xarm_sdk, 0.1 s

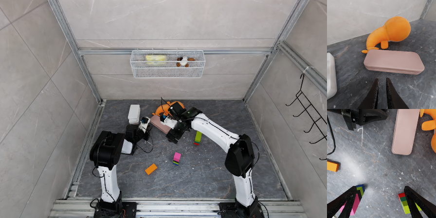R 353 12 139, 18 25 -95, 84 -54 2, 93. L 459 164 53, 77 -53 -35, -56 -83 0, 12. Camera -107 66 901, 65 1 -76, 1 -100 -1
right.set_servo_cartesian([353.5, 12.1, 138.6, 179.1, -18.1, 57.7])
right.set_gripper_position(839)
left.set_servo_cartesian([458.6, 164.5, 53.1, -179.8, -69.4, -34.5])
left.set_gripper_position(112)

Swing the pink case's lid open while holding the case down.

right.set_servo_cartesian([403.8, 34.3, 147.5, 179.1, -28.8, 55.7])
right.set_gripper_position(850)
left.set_servo_cartesian([468.2, 141.4, 33.8, -179.8, -67.8, -39.0])
left.set_gripper_position(106)
